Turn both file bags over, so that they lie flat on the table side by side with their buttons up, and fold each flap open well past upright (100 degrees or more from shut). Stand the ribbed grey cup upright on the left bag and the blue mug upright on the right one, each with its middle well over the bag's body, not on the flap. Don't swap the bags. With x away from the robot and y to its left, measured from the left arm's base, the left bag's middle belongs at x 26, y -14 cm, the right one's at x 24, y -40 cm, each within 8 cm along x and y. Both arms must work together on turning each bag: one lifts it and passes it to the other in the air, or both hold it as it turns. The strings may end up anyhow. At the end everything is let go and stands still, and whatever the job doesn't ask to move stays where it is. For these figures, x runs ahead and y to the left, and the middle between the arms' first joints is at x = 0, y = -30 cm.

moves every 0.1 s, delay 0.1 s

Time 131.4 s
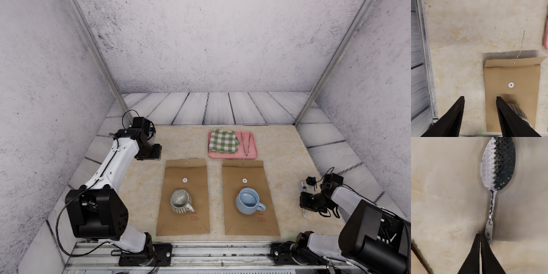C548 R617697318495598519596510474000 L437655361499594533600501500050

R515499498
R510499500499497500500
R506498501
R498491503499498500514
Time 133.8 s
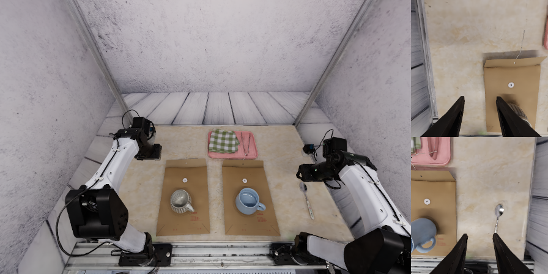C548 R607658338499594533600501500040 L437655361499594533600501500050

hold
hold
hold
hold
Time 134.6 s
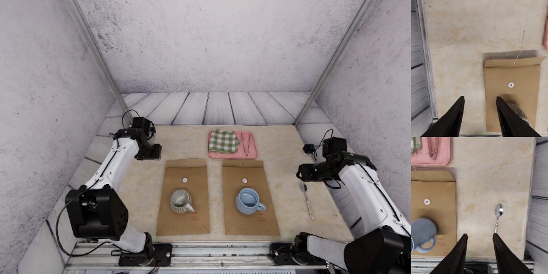C548 R607658338499594533600501500040 L437655361499594533600501500050

hold
hold
hold
hold
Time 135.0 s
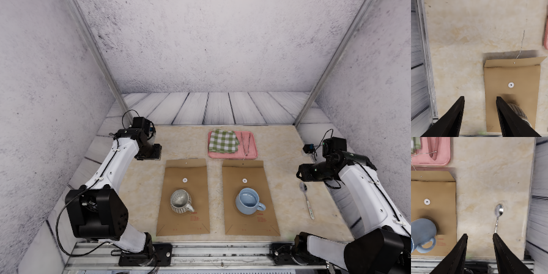C548 R607658338499594533600501500040 L437655361499594533600501500050

done
